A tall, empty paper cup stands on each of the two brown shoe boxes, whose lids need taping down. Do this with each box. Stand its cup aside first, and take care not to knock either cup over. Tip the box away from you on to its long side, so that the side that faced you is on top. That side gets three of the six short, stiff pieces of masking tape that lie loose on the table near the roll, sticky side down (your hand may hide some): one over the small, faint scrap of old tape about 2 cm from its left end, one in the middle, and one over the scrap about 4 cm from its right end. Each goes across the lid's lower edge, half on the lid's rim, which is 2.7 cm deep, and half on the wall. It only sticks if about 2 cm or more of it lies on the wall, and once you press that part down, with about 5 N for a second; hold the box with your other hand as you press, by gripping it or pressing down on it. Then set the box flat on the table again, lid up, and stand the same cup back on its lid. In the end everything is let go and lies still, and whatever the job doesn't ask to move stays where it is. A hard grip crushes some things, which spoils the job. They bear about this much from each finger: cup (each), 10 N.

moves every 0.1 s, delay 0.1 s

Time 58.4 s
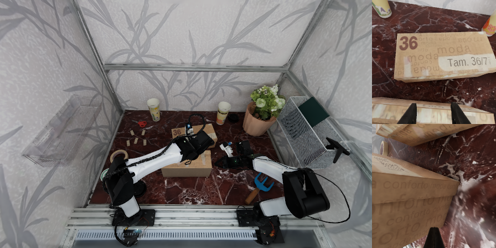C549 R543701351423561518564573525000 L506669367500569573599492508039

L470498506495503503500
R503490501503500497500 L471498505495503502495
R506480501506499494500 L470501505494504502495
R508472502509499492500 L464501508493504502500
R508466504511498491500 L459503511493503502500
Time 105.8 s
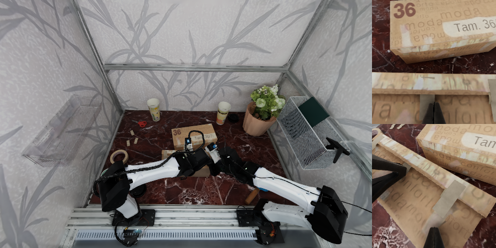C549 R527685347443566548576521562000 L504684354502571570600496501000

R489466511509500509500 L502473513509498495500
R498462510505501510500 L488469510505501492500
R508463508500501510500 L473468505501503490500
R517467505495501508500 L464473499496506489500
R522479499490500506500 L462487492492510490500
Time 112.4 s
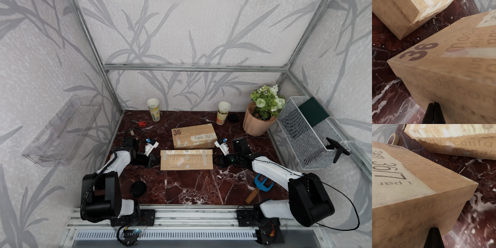C549 R536693353423560522561558554000 L468693350578559520559442444000

R477465490534476505500 L517478492528519495500
R477468488533475505500 L517480491528519495500
R477470487533475505500 L517481491528519496500
R476470489534475504500 L517480493529519496500
R476469489535476504500 L517481493529519496500
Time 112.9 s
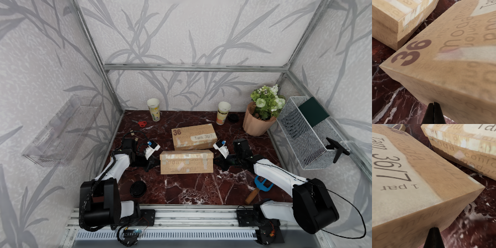C549 R537691351424560525554537576000 L468692349578559523551463422000

R476469489535476505500 L517482493529519496500
R475469489535475505500 L517483492529519496500
R475468491536475505500 L517484492529519496500
R475468491536475505500 L516484492529519496500
R475468491536476505500 L517484493529520496500
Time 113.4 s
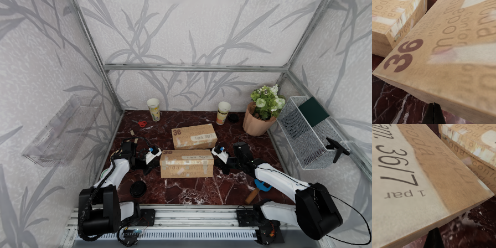C549 R537693349425559528543511590000 L468693347577558527540490409000

R475469491536476505500 L517484493529520496500
R475469492536476505500 L517485493530520496500
R475470492536476504500 L517485492530519496500
R475470493536476504500 L517485492530519496500
R476471493537476504500 L518486493530520496500
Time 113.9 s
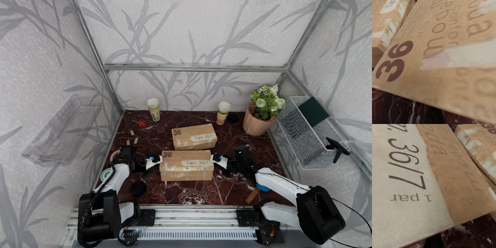C549 R536695347425558531527483595000 L468695346577557531525518405000

R476472494537477505500 L518487494529520496500
R475473494536477505500 L518488495528519496500
R475473496534479505500 L517488495526518495500
R475471498531480506500 L517486495524517494500
R475471498529481506500 L517486495522516494500
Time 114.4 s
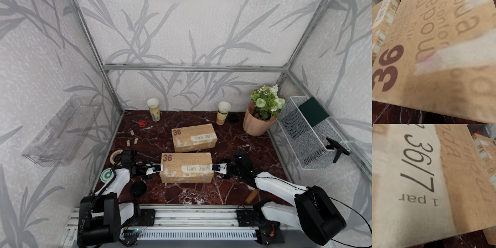C549 R536698345425556534510458590000 L468699345576555534509543410000

R476474498527482506500 L518486495520516493500
R476476497526482506500 L518487495520516493500
R476476496523483506500 L518486495517515492500
R476473496519485508500 L518484495513513491500
R477470497516487509500 L518481495510512490500
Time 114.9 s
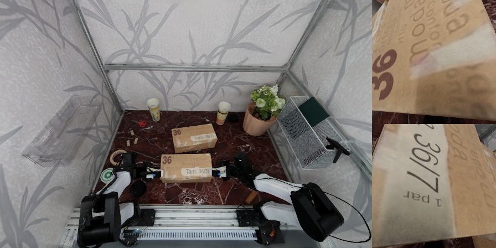C549 R536701345424554537500443582000 L468701345576554536498557418000

R477469496514488510500 L518480494507511489500
R477469496512488509500 L518481493505510488500
R477470495511488509500 L519481493504510488500
R477469495511488509500 L519481493504510488500
R477470495511488509500 L519481493504510488500
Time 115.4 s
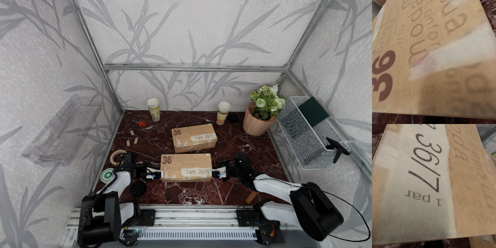C549 R536701345424553538498440580000 L468701345576554537496560420000

R477470495510488510500 L519481493504510488500
R477475496508489510500 L519487493502508487500
R477481496506490511500 L519493493499507486500
R478486495505491511500 L518496492499507487500
R479486495506491510500 L517495493499507488500
R480482495507491510500 L516493493501507489500
R480482495507490509500 L515493493501507489500
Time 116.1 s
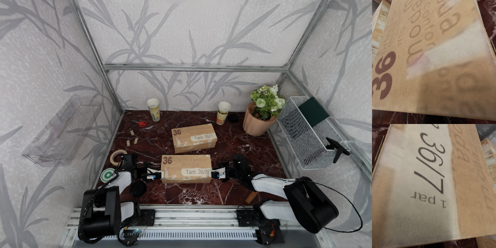C549 R536705345425554538500442581000 L468704346576553537498559420000

R481483495506490509500 L515494492500506490500
R482486494505491508500 L514496492499506491500
R482488493504491507500 L514498491499506492500
R483490492504491507500 L514500490498506492500
R483490491503491506500 L514499489497506492500
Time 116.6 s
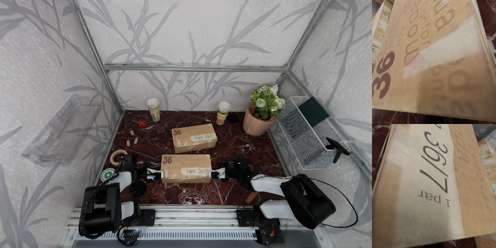C549 R536705346424552540501440580000 L467705347577551538498561421000

R484489490502491506500 L514498488497506492500
R484488490502491506500 L514497488497506492500
R484489490502491506500 L514496488497506493500
R484489490502491506500 L514496488496506493500
R484489490502491506500 L514496488496506493500
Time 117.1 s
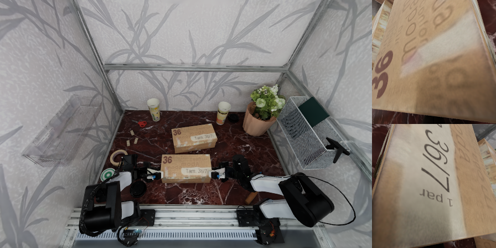C549 R536706347424551540501439579000 L467706347577551539499562421000

R484489490501491505500 L514496488496506493500
R484488490501491505500 L514496488496506493500
R489491493500494503500 L510495493497504495500
R494493496499497501500 L505494498497502497500
R504496497498498500500 L495496499497500499500
R514500498497500498500 L486497501498499500500
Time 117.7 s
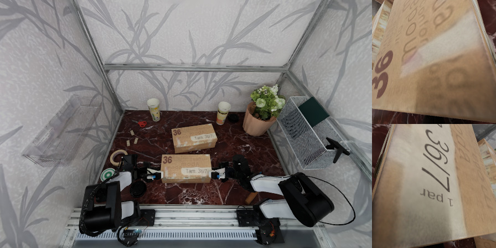C549 R536706346424551540501439579000 L467706347577551538499561421000

R520499499 L480498502495496498500
R522499500 L479497503491494496500
R513499497 L488496501489494494500
R505499495500497499500 L496495500489495493500
R499499494500496500500 L501496499492497494500
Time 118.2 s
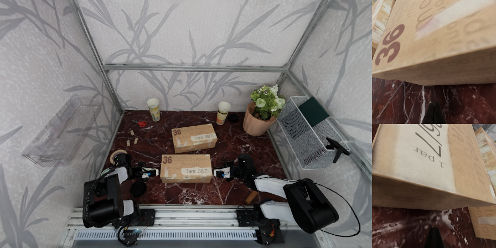C549 R543706347425553540502441581000 L461706347576553538506553415000

R499498496 L501496501494497496500
R498498497 L500495504497498497500
R499498498 L499494505
R505498508 L496480505500498499500
R510498517501499501500 L492465505501498499500
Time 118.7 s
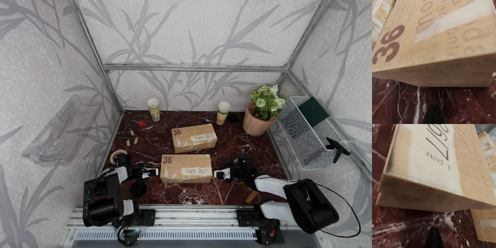C549 R542706346424553538500441581000 L461706346577552537509547412000

R513498526 L490455504503498500500
R513497531502498502500 L492452504503499500500
R513496533503496502500 L496456502501499500500
R510497527503496502500 L498466501
R511497528503495502500 L501469510500499500500
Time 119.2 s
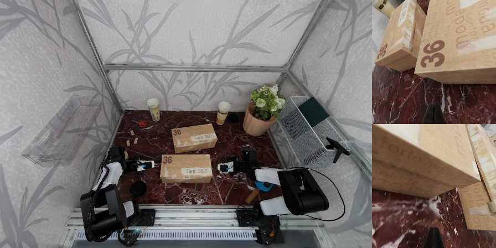C549 R549706357424551540502440580000 L457690350575551542512553416000

R513499529502495503500 L503471520501499500500
R511499523501496502500 L504478518
R510500522501497502500 L507485527501499501500
R509500520500496502500 L509492534501498502500
R509502522500497503500 L508493538502497503500
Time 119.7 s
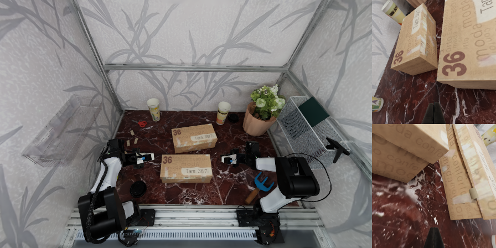C549 R554705367422548540501438578000 L458681356576550542512553416000

R511502525500498502500 L507493545504495504500
R508502523500497503500 L507494550505494504500
R507501524499497503500 L509495554506495504500
R507502526499497503500 L509497556507495504500
R506502526499497503500 L510497556508494505500
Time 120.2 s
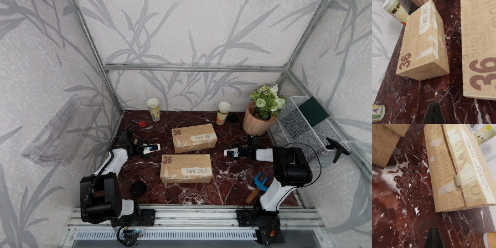C549 R559704378420545539501436577000 L464682370575551542512552416000

R504503523498498502500 L509497551508494504500
R500504525498498503500 L511503548508494504500
R495504528498498503500 L511510547509494504500
R495505523498498503500 L509509538508494504500
R492505524498499503500 L509515532509494504500
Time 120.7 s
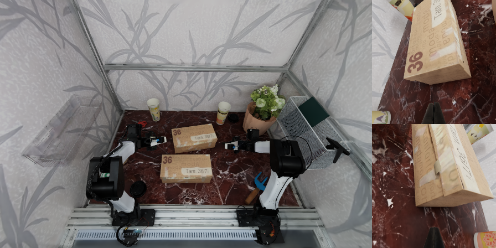C549 R561704390418543539501434575000 L469687384573552545512554417000

R489504523497499503500 L509516529510494504500
R487504524497498503500 L509521525509495503500
R487503522498499503500 L508525517507495503500
R488504517497499503500 L505520514507495503500
R489505513497500503500 L505514512508496502500
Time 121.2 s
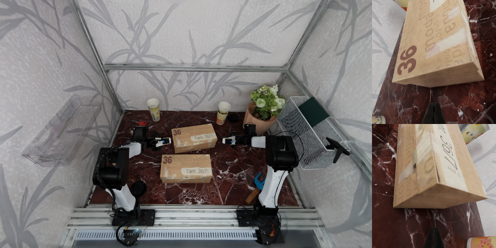C549 R558704399417541538501433574000 L473697390571552548513558419000

R490505512497500502500 L504511512508496502500
R492504510 L504510511507496502500
R493504510498500502500 L503508510506497502500
R494505510 L503506509505497502500
R494506509 L503506508505497502500
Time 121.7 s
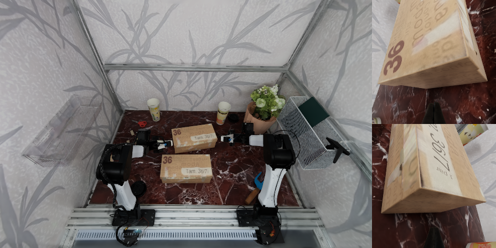C549 R556703402416540538502433574000 L474702391570550551513561422000

R493506509 L503508506504497502500
R493505508 L503508506504497502500
R494505507 L502506506503497501500
R495505505 L502502507503497501500
R496506504 L501500506503497501500
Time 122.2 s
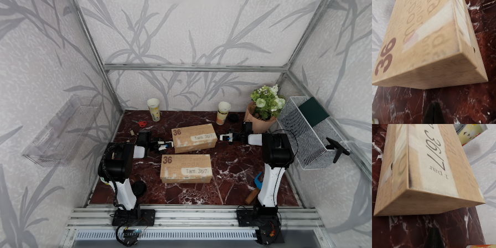C549 R555704404416539537502433575000 L475705391570550552513562423000

R496506504 L501500506503497501500
R496506504 L501500505503497502500
R497505503 L501501505503497502500
R499503502 L501501504502498501500
R500500502 L500501503
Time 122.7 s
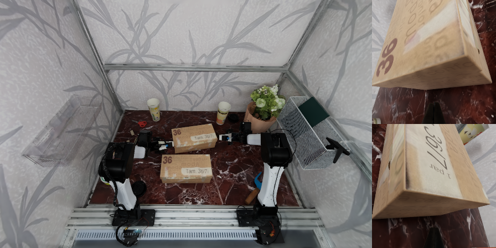C549 R554705404416539537502435576000 L475705392569549554514563424000

L499500502
hold
hold
hold
hold
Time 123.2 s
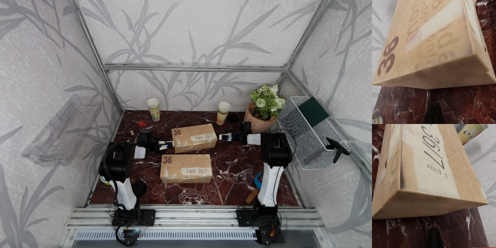C549 R554705405416539537503435576000 L475705393568549555515564425000

R493501502 L507499503501498499500
R486500504 L514497506502496497500
R483500503 L517497506502497497500
R484499502 L516497506502497498500
R484498497500498501500 L514493504503500498500
R482498491500495503500 L517490501503504497500
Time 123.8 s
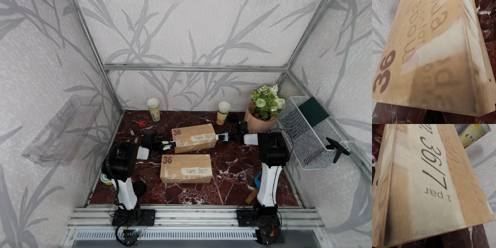C549 R548705405415539536502435576000 L481705393568547557517565426000

R476495485499491505500 L522485499505508495500
R468492480500488506500 L529480497507512494500
R468483481500487507500 L529471498508512494500
R468475481501487507500 L529462498508512494500
R468467481494489508500 L529454498502509490500
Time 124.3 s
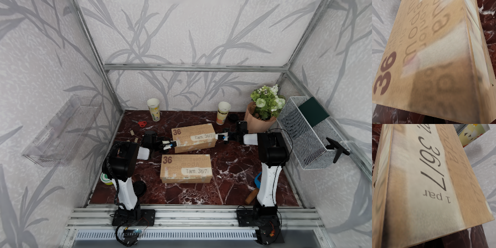C549 R548705406416539537502434576000 L481705394567547557518565426000

R468459480487491510500 L529446498496506486500
R468453479482494511500 L528440498492504483500
R468448478479495512500 L527437498491504481500
R466448476478496513500 L526440498490504480500
R464451475477496513500 L524444497488504480500
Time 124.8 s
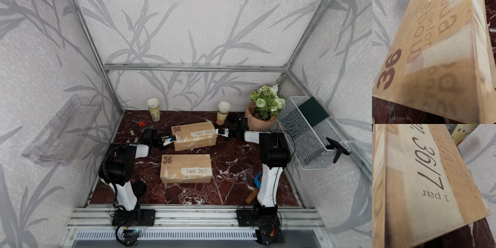C549 R548699407416542536511448585000 L481699394567550555530551419000

R462458472476497513500 L522450496487504479500
R461463472476497513500 L521452495487504479500
R461465472476498513500 L521453495488505478500
R461464473477498513500 L522452495488507477500
R461463474478499513500 L522451495489508477500
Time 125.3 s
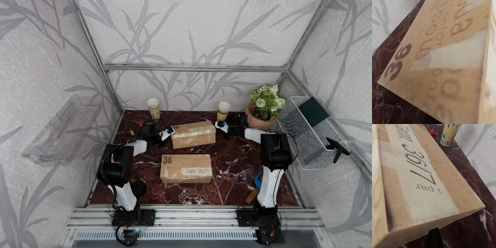C549 R546694406417545534526477594000 L478696395566555552547524415000

R461461475479500514500 L522453495488508477500
R461461476480500514500 L523458493487508477500
R461461477480501514500 L523463492485508477500
R460462476481501514500 L523468491483509478500
R460462476481501514500 L522472491482509478500
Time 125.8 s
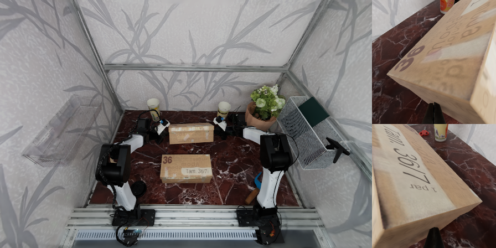C549 R543693405419548533541507591000 L474691398568555549559499419000

R460462476482501514500 L522475490481508478500
R460462476482501514500 L523476487480508477500
R461464476482502514500 L523477487480508477500
R461464477483502514500 L523477488480508477500
R461465477483502515500 L524477488480507478500
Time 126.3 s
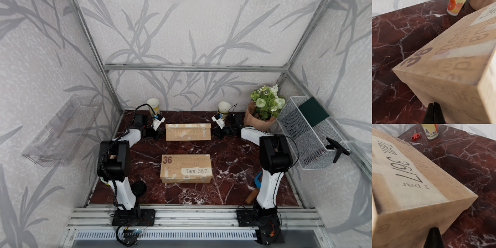C549 R539692404421551533555535576000 L470691400570557542565472429000

R462466477484502515500 L525477488480506478500
R462469477484502515500 L525478487479506478500
R463471478484502515500 L526480488479505477500
R463473479484501515500 L526482488479504477500
R464474480485501515500 L527483487479503477500
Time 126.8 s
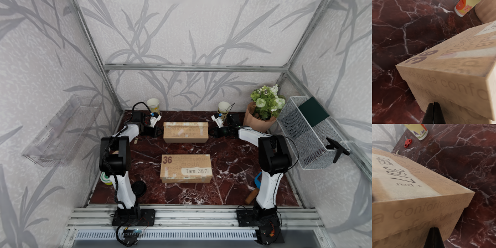C549 R536693402423554533563558552000 L467693401572560535568449447000

R465477481486500515500 L528483487480503478500
R466480481488499514500 L529482488482503478500
R467482482491497513500 L529481489485504479500
R468484483492496512500 L531481489487505480500
R469485485493496512500 L531480489489505480500
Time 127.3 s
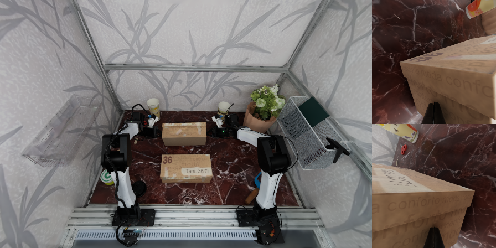C549 R534694401423555532563572529000 L466698400573562529569434470000

R470488485493496512500 L532480489489505480500
R469489485495495511500 L531478490490505480500
R469489485498492510500 L532476490494506481500
R469489485500490509500 L532472491498508482500
R469487484502489508500 L532471491500509482500
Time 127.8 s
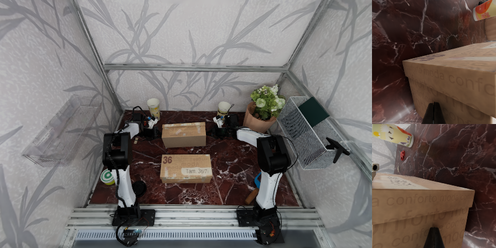C549 R534695402423555533561577515000 L466701400573563526568428484000

R469486484504489508500 L532471491501510483500
R469484484504488508500 L532471491501510483500
R470484484505488508500 L532471491502511483500
R469484484505488508500 L532471491502511483500
R469484484505488508500 L532471491502511483500
R469490484507487507500 L532477491504512484500
R469496484509486506500 L532483491506513484500
